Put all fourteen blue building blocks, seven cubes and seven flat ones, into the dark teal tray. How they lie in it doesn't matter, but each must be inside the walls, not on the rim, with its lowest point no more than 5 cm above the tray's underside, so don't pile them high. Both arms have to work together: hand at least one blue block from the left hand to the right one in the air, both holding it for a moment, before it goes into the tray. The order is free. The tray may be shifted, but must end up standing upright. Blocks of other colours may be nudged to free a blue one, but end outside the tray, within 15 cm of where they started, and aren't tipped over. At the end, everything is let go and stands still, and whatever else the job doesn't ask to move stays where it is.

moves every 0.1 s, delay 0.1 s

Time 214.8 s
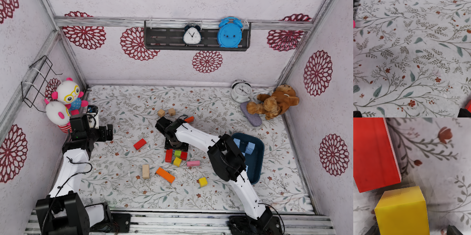C555 R500746377509597523599495485063 L415707383502565576600500498089

R497483498502500504500
R498483499502500504500
R498483499502500504500
R498483499502500504500
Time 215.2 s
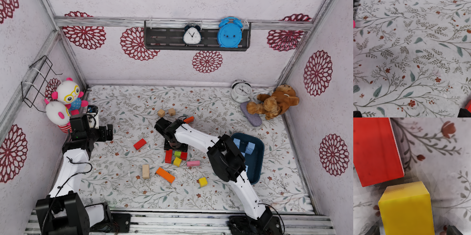C555 R500746376509597523599495485063 L415707383502565576600500498089

R497484500502500504500
R497489500501499503500
R498496499
R500502499
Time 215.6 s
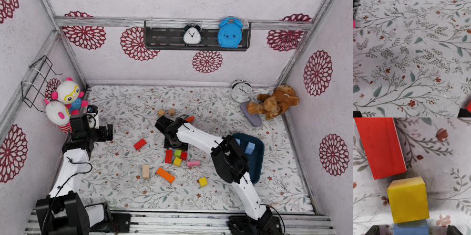C555 R500741377505597525599498485063 L415707383502565576600500498089

R500504499
R501503499
R501503500
R501503500
